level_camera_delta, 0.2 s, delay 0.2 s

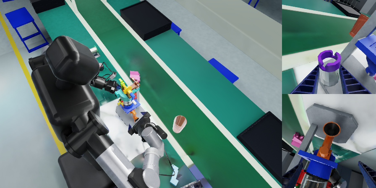R -32 1074 491, -28 68 68, -70 34 -63, 102. L -117 1126 736, 95 28 -16, -3 -41 -91, 37. Camera 1228, 0 84 53, 100 0 0

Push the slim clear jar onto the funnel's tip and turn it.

R500500500500500500501 L476530449522519485485
